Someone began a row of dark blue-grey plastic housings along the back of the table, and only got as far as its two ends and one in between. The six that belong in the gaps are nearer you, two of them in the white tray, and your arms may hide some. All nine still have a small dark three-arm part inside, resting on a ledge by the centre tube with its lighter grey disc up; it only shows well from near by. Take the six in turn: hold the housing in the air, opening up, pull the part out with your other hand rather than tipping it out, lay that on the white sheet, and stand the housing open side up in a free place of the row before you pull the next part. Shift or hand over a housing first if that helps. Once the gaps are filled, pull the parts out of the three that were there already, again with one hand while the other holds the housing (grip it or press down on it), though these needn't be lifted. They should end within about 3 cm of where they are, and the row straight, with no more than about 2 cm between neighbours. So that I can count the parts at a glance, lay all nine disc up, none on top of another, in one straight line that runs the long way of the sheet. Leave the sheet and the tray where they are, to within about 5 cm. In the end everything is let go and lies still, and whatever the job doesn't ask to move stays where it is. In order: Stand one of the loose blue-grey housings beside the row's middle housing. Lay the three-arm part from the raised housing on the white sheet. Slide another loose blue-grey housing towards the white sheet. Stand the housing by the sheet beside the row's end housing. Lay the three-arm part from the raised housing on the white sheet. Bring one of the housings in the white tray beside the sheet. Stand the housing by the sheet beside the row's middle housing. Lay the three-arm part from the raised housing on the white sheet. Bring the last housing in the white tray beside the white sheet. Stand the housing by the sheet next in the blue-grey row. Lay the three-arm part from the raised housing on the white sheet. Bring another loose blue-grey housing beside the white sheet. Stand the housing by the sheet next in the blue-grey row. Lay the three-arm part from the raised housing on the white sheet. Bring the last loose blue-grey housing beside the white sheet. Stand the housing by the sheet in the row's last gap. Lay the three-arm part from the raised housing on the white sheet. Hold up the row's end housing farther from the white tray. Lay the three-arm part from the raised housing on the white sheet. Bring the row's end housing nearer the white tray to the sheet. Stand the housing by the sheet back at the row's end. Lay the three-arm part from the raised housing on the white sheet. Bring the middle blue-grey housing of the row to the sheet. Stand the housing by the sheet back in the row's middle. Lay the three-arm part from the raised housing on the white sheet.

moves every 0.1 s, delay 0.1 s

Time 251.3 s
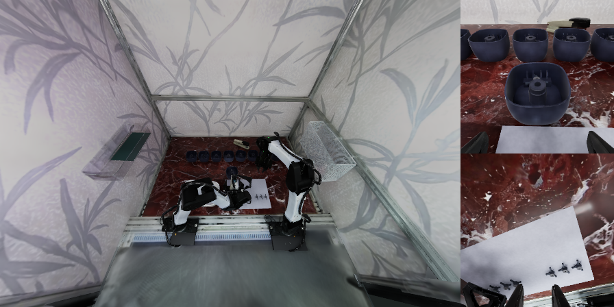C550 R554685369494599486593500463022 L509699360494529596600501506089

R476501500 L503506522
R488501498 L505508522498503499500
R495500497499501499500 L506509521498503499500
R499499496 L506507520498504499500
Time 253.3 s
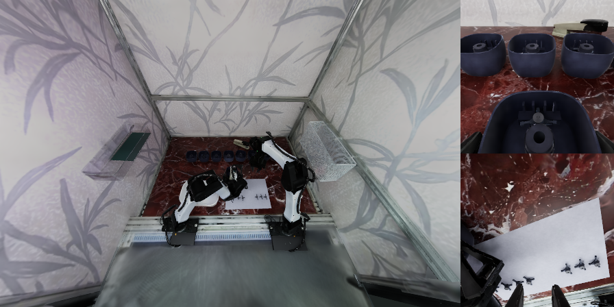C550 R546685369494599486593500463022 L508703378491529595600502509093

L502502501
hold
hold
hold
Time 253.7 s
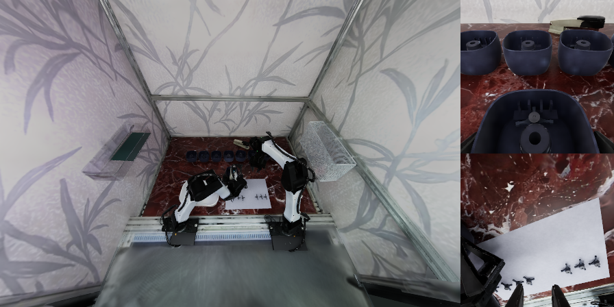C550 R546685369494599486593500463022 L509704378493531595600501507093

hold
hold
L499499500501499500494
L499500500501500500494
L498500500500500501487
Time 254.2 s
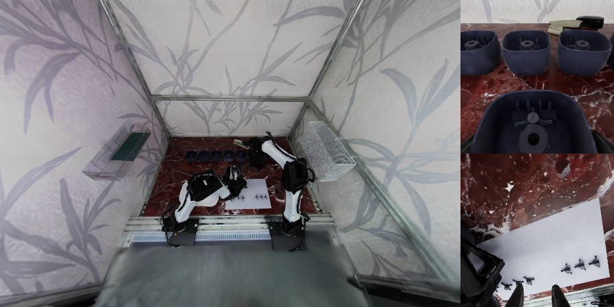C550 R546685369494599486593500463022 L509704379494530595600501506089

L498500499500499501487
L498501499500499501487
L498501499500499501494
L498502499500499501494
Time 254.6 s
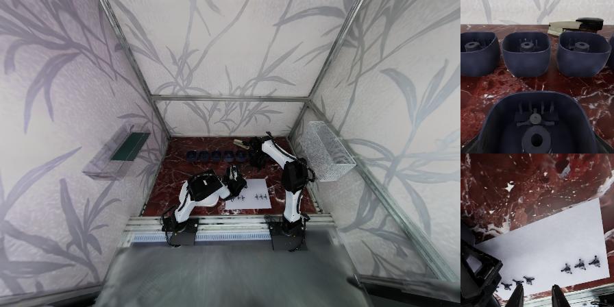C550 R546685369494599486593500463022 L509703379494530595600500506084

L502495497500502500494
L506489495500504500504
R491500499499501500500 L518480485500514500500
R483499499498503499500 L529472477500523500500
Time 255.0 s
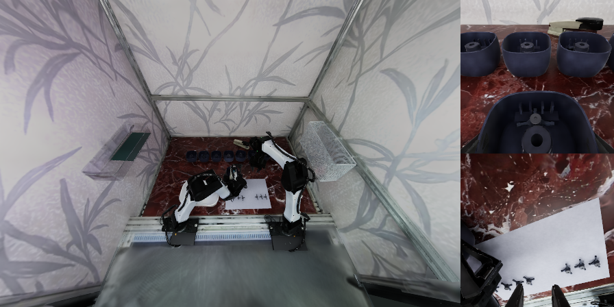C550 R546685369494599486593500463022 L509703378494530595600501505084

R464499501498503499500 L542467466501533499500
R448503503497502498500 L551463461502539497500
R446509502496501499500 L544465468502533495500
R452512500496501499500 L534468476502525494500
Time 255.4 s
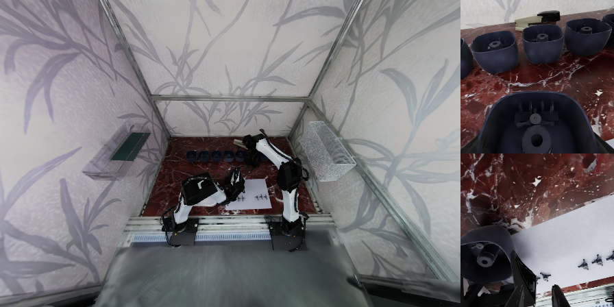C550 R535682371494599488593502463022 L516700368519534592597506478084

R472510496497501499500 L523473488503514493500
R484508495 L515477494503507493500
R494507495497501499500 L511479497503504493500
R496507495 L510479498503503493500
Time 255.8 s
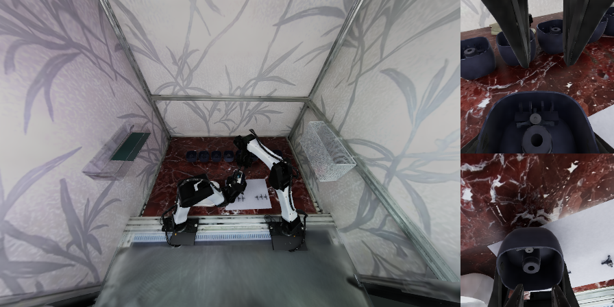C550 R525684371494599488593501464022 L520698364530535589594506466084

R497507496 L510479498503503493500
R497507497 L510479498503503493500
R497507497 L510479498503503493500
R497507497 L510479498503503492500
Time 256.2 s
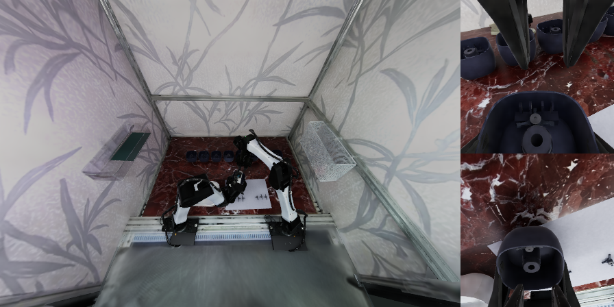C550 R525684371494599488593501463022 L520698364530534589594506465084

R497507497 L509481498502503493500
R498507497 L507486499502502495500
R499507498 L504494500
R500506499
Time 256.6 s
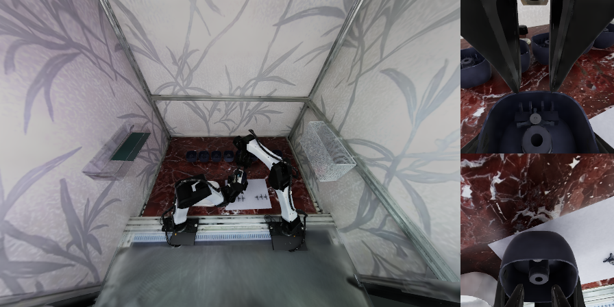C550 R524684370494599487593501463022 L522693364534530589593502463084

R500505499
R500502499
L500502500
hold
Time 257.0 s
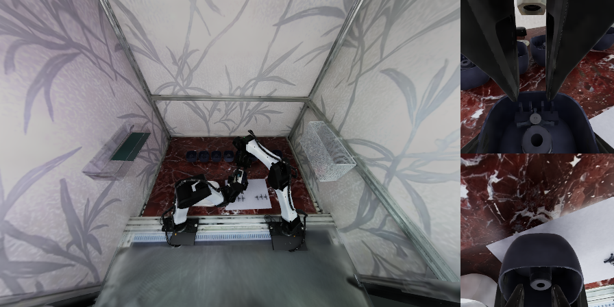C550 R524685370494599486593500463022 L523692364535530589593501463084

L500502500
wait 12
R499501501501500500500
R498502501502500501500
R498506501
R497508501503500502500
R496507503504500502500
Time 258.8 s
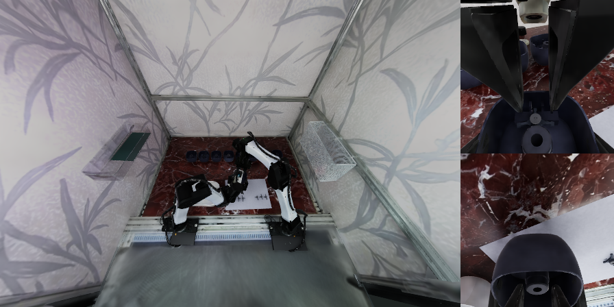C550 R525688368496598483593498463022 L523693364535530589593501463084

R496505504505500503500
R495501505506500503500
R496500505505500503500
R496496506505500503500
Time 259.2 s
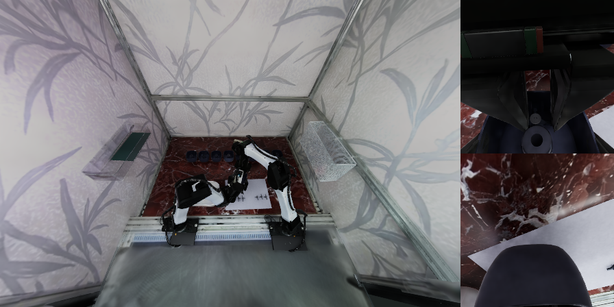C550 R525694367497598482593496464022 L523693364535530589593502463084

R497495506505500503500
R498494505505500503500 L500497501
R499493505505500503500 L500496501
R499491505505500503500 L501495501
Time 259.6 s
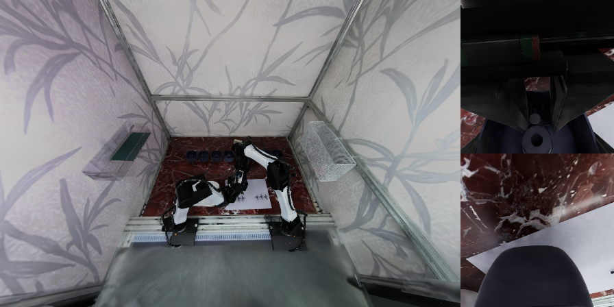C550 R524696367496598482593497464022 L522694363535532588593503463084

R499490505504500502500 L501494501501500497500
R499490505504500502500 L501494502501500497500
R499490505504500502500 L501494501
R499490505504500502500 L501494501
R499491505504500502500 L501495501
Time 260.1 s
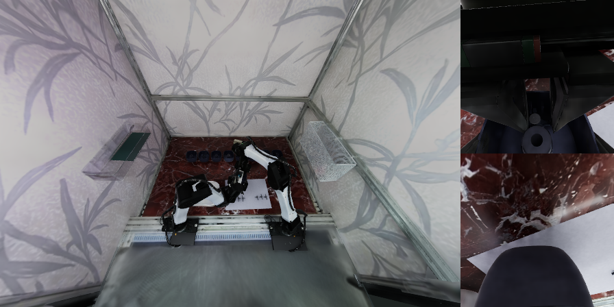C550 R524696367496598482593497464022 L522694363535532588593503463084

R499492505504500502500 L500496501
R500495504
R500498503
R500500502 L499502498
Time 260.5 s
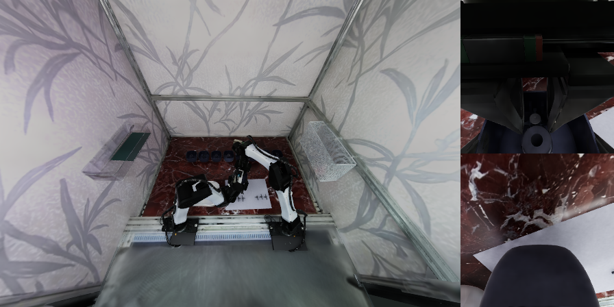C550 R524694367494599485593500464022 L523692364536529589593500463084

L499503499
L499503499
L499503499
L499502498
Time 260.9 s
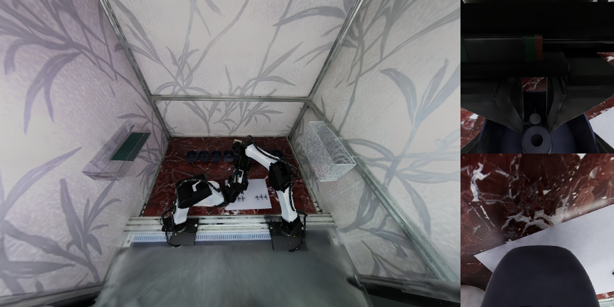C550 R524694367494599486593500464022 L523692364536529589593500463084

L499502499
hold
hold
hold
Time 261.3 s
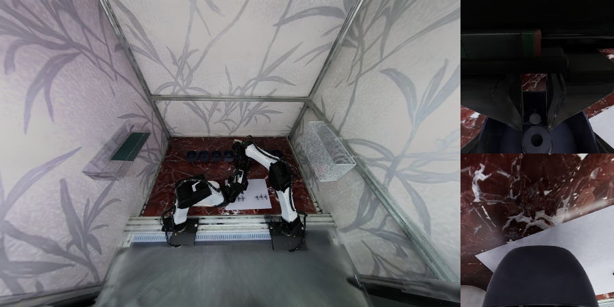C550 R524694368494599486593501464022 L523692364535530589593501463084

hold
hold
hold
R500500500499500499485
R500500500499500499485
